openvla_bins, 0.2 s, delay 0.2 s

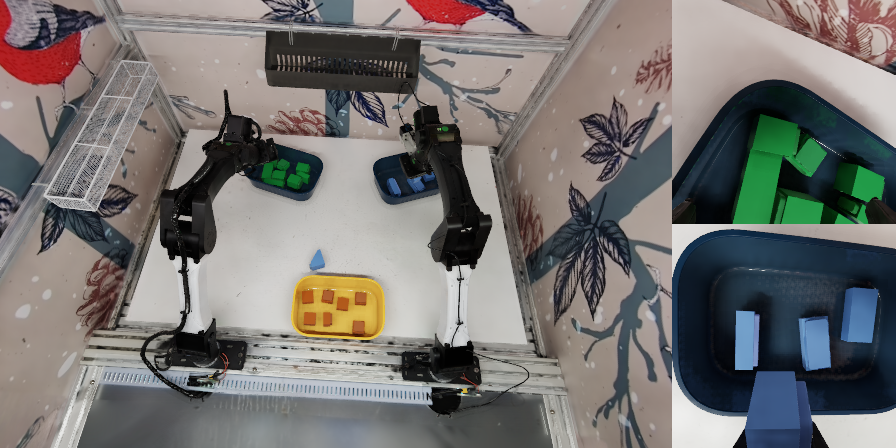R 230 -157 1038, -2 17 98, 94 -34 8, 23. L -234 -216 1106, 17 -16 97, 94 -27 -21, 90. Camera 978, 2 -48 -88

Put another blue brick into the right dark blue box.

129 127 127 128 128 128 0 128 128 127 129 128 128 254
